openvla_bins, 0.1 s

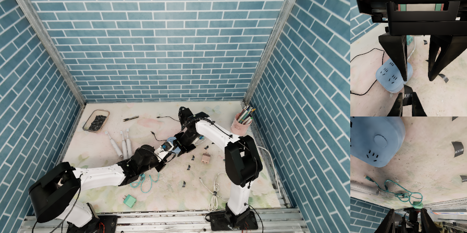R 8 175 859, -46 68 57, 59 71 -38, 36. L -34 182 846, 64 -15 75, 60 71 -37, 14. Camera 881, 0 -65 -76

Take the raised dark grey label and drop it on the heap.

133 131 130 136 128 113 99 108 119 132 120 119 120 0
